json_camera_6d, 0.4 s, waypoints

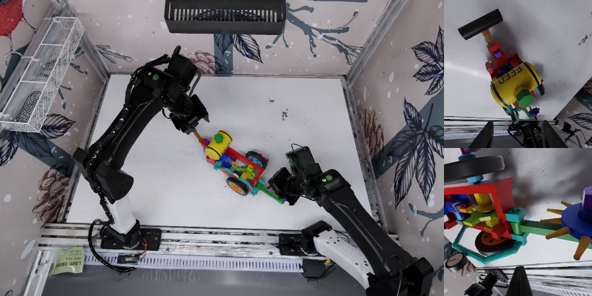R 158 132 816, -46 21 86, 60 79 12, 0. L -68 -75 786, 39 35 85, 79 -60 -12, 47. Camera 908, -1 -45 -89
{"right": {"position": [0.158, 0.132, 0.816], "rotation": [0.657, -0.573, 0.490, 0.599, 0.791, 0.123], "gripper": 0.000}, "left": {"position": [-0.068, -0.075, 0.786], "rotation": [-0.468, -0.721, 0.510, 0.790, -0.600, -0.123], "gripper": 0.047}}

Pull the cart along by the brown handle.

{"right": {"position": [0.158, 0.132, 0.816], "rotation": [0.657, -0.573, 0.490, 0.599, 0.791, 0.122], "gripper": 0.000}, "left": {"position": [-0.072, -0.075, 0.789], "rotation": [-0.383, -0.820, 0.426, 0.859, -0.486, -0.162], "gripper": 0.045}}
